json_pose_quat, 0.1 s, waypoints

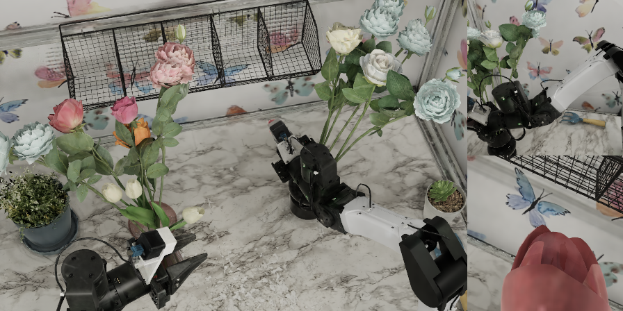R 497 -120 242, 96 18 -20, 24 -91 34, 7. L 133 130 496, 34 -94 -4, -94 -33 -12, 34. Camera -377 176 1460, 57 -12 -81, -21 -98 0
{"right": {"position": [0.497, -0.120, 0.242], "rotation": [0.053, 0.748, 0.205, 0.629], "gripper": 0.007}, "left": {"position": [0.133, 0.130, 0.496], "rotation": [0.364, 0.566, -0.449, 0.589], "gripper": 0.034}}

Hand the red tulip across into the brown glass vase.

{"right": {"position": [0.496, -0.119, 0.242], "rotation": [0.053, 0.747, 0.204, 0.631], "gripper": 0.000}, "left": {"position": [0.133, 0.131, 0.496], "rotation": [0.364, 0.566, -0.449, 0.587], "gripper": 0.033}}
